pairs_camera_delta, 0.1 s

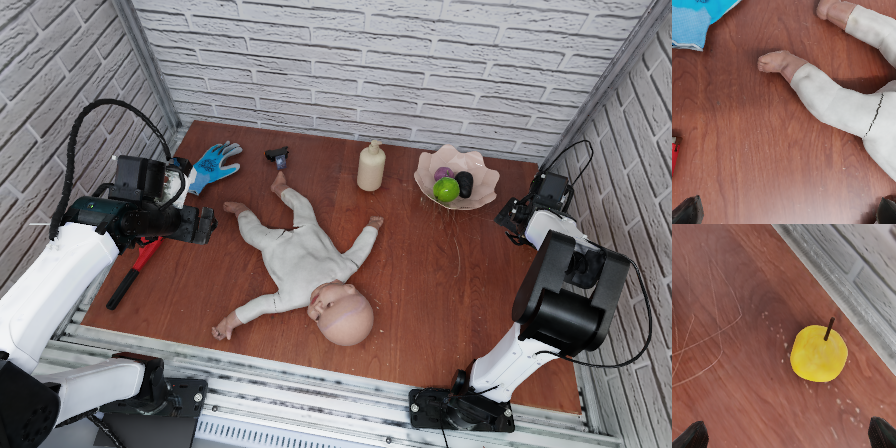R 462 10 905, 40 7 91, 71 60 -36, 82. L -297 -8 774, 14 0 99, 97 19 -14, 89. Camera 846, 2 -56 -83

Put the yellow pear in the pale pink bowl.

R: position x=+21 y=-6 z=-10 rotation rx=+0.4 ry=+4.1 rz=+0.8 grip=+1 | L: position x=-11 y=-8 z=-3 rotation rx=+0.0 ry=-3.1 rz=-2.7 grip=+1
